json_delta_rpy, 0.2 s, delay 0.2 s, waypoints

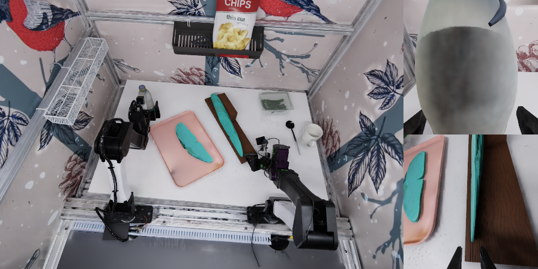R 255 -224 61, 61 52 -60, 40 -85 -33, 17. L 524 277 107, 100 1 -10, 1 -100 -1, 97. Camera -151 11 969, 50 -2 -87, 0 -100 2

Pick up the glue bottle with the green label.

{"right": {"position": {"x": 1.5, "y": -1.1, "z": -4.8}, "rotation": {"roll": -0.3, "pitch": 0.4, "yaw": -1.2}}, "left": {"position": {"x": 10.9, "y": 1.8, "z": -8.7}, "rotation": {"roll": -0.1, "pitch": 0.7, "yaw": -0.5}}}
